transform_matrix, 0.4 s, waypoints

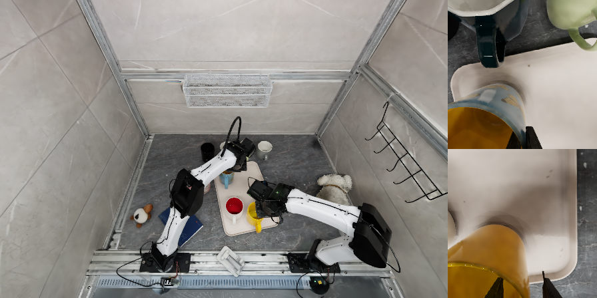R 188 -117 89, 21 -1 -98, 7 -100 3, 35. L 407 10 111, 38 1 -93, 0 -100 -1, 7. Camera -116 68 891, 64 0 -77, 0 -100 0
right matrix: 0.975 0.074 0.209 0.188 0.078 -0.997 -0.013 -0.117 0.207 0.029 -0.978 0.089; gripper: 0.035
left matrix: 0.927 0.000 0.375 0.407 -0.004 -1.000 0.011 0.010 0.375 -0.011 -0.927 0.111; gripper: 0.007

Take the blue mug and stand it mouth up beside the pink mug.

right matrix: 0.977 0.068 0.204 0.187 0.072 -0.997 -0.016 -0.117 0.203 0.030 -0.979 0.089; gripper: 0.000
left matrix: 0.927 0.000 0.375 0.407 0.001 -1.000 -0.001 0.010 0.375 0.002 -0.927 0.111; gripper: 0.034
